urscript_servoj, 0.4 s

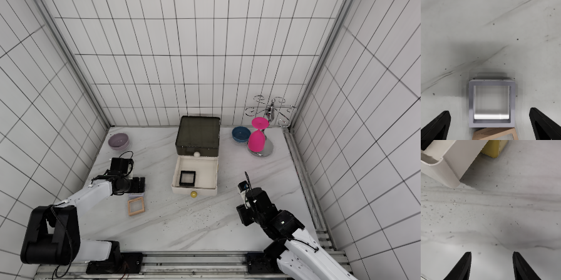R joints 35 38 30 -44 5 7, 181 -198 125, 55 27 -79, 44 -90 0, 50. L joints -2 80 41 -26 -3 -5, 304 298 62, 42 2 -91, 4 -100 0, 91. Camera -127 -62 902, 65 0 -76, 0 -100 0
servoj([0.6052, 0.6561, 0.5191, -0.7702, 0.0942, 0.1257]) # right
rq_move(117) # right
servoj([-0.0324, 1.3991, 0.7123, -0.4538, -0.0556, -0.0795]) # left
rq_move(2) # left

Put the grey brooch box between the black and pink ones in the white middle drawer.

rq_move(116) # right
servoj([-0.0292, 1.4757, 0.6322, -0.2720, -0.0532, -0.0677]) # left
rq_move(0) # left
